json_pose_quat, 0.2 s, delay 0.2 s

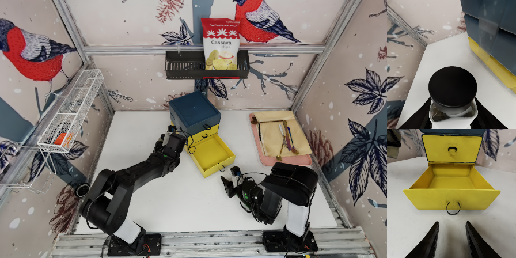R 272 -87 40, 83 44 -34, 47 -88 1, 49. L 386 214 139, 77 33 -54, 8 -90 -42, 47. Camera -133 85 883, 64 -2 -77, -2 -100 1
{"right": {"position": [0.272, -0.087, 0.040], "rotation": [0.135, -0.792, -0.201, -0.560], "gripper": 0.049}, "left": {"position": [0.386, 0.214, 0.139], "rotation": [0.214, -0.877, 0.058, -0.427], "gripper": 0.047}}

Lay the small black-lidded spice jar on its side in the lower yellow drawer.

{"right": {"rotation": [0.136, -0.792, -0.201, -0.560]}, "left": {"position": [0.362, 0.168, 0.164], "rotation": [0.195, -0.895, 0.146, -0.373], "gripper": 0.003}}
